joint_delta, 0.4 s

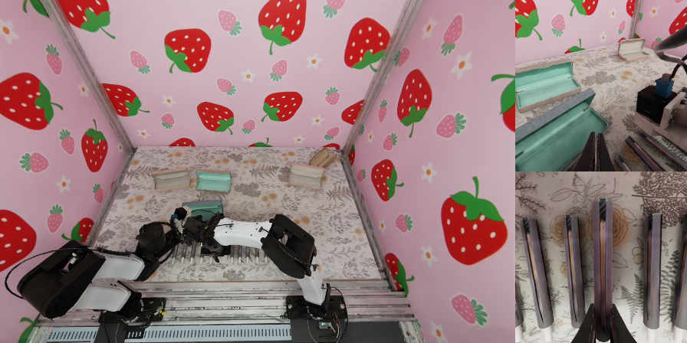R joints 66 114 80 -49 11 66, 193 39 33, 23 3 -97, -3 -100 -4, 14. L joints -29 80 8 61 11 2, 277 113 113, 75 -64 -19, -65 -76 1, 3. Camera -148 -78 893, 65 -3 -76, -2 -100 3

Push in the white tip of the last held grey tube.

R504515484506501491486 L500500500500500500501
